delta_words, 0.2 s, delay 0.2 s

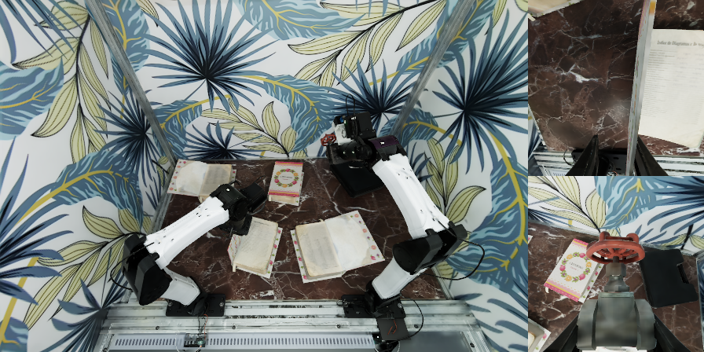R 244 545 561, -9 71 70, 98 -7 20, 58. L -125 703 352, -19 96 22, 95 23 -21, 31. Camera 879, -2 77 64, 100 3 0

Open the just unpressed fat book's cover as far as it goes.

R right 0 close 41 L left 37 down 10 away 5 tipnear 10 cw 3 tipright 15 open 1
